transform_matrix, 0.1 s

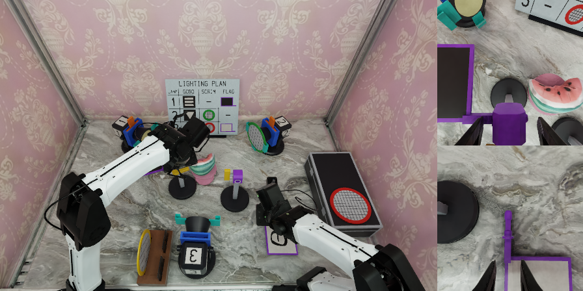R 257 -217 57, 54 0 -84, -1 -100 0, 26. L 383 83 176, 47 16 -87, 34 -94 1, 58. Camera -127 -39 879, 63 -1 -77, -1 -100 1
right matrix: 0.841 -0.009 0.540 0.257 -0.009 -1.000 -0.003 -0.217 0.540 -0.002 -0.841 0.057; gripper: 0.026
left matrix: 0.811 0.343 0.474 0.383 0.302 -0.939 0.164 0.083 0.501 0.010 -0.865 0.176; gripper: 0.058

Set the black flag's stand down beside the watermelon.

right matrix: 0.842 -0.009 0.540 0.257 -0.009 -1.000 -0.003 -0.217 0.540 -0.002 -0.842 0.056; gripper: 0.025
left gripper: 0.053
